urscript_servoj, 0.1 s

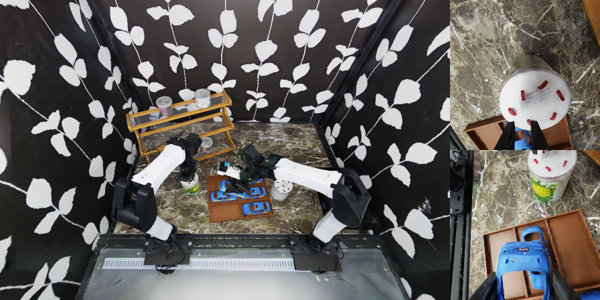R joints 51 95 69 -32 -29 -23, 206 55 148, -5 67 -74, 98 -11 -16, 50. L joints -19 86 69 -71 -5 -97, 250 233 134, 5 6 -100, 98 -21 4, 15. Camera -158 75 873, 61 0 -79, 1 -100 1
servoj([0.8939, 1.6578, 1.2016, -0.5584, -0.5029, -0.4061]) # right
rq_move(119) # right
servoj([-0.3380, 1.4948, 1.2031, -1.2438, -0.0834, -1.6903]) # left
rq_move(213) # left

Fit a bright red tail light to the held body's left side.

rq_move(231) # right
servoj([-0.3423, 1.4990, 1.1699, -1.2051, -0.1828, -1.7795]) # left
rq_move(211) # left
